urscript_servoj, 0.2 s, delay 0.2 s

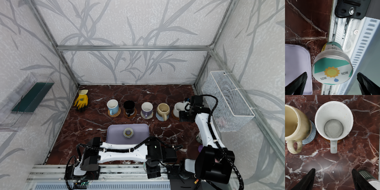R joints -10 76 59 -50 -4 -9, 300 -346 141, 40 0 -91, 0 -100 -1, 70. L joints -86 121 109 -78 0 -6, 26 -102 109, 0 1 -100, -99 -17 0, 93. Camera -117 -56 883, 64 0 -77, 0 -100 0
servoj([-0.1743, 1.3180, 1.0368, -0.8766, -0.0751, -0.1607]) # right
rq_move(65) # right
servoj([-1.5013, 2.1129, 1.9031, -1.3575, -0.0083, -0.1061]) # left
rq_move(2) # left

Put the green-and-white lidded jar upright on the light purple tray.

rq_move(64) # right
servoj([-1.5060, 2.0968, 1.7226, -1.1812, -0.0062, -0.1134]) # left
rq_move(0) # left
